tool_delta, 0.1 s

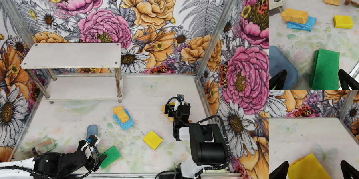R 258 779 538, 10 33 94, 99 -4 -9, 94. L -165 771 262, 54 59 60, 76 -2 -65, 94. Camera 880, 1 77 64, 100 -1 0

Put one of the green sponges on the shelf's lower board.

L502517486492500505500
